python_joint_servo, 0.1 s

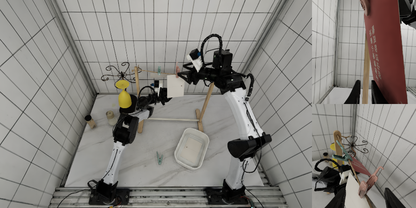R joints 15 113 138 -44 -38 -21, 467 -66 460, 56 79 -25, 83 -53 16, 56. L joints -23 146 108 85 57 -46, 479 -46 298, 0 -91 41, -100 1 4, 15. Camera -117 67 896, 64 0 -76, 0 -100 0
right.servo_j([0.268, 1.967, 2.416, -0.765, -0.657, -0.368])
right.gripper.move(0.056)
left.servo_j([-0.396, 2.541, 1.892, 1.488, 1.001, -0.800])
left.gripper.move(0.015)

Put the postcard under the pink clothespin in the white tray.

right.servo_j([0.268, 1.969, 2.419, -0.765, -0.660, -0.368])
left.servo_j([-0.396, 2.541, 1.892, 1.489, 1.001, -0.801])
left.gripper.move(0.014)
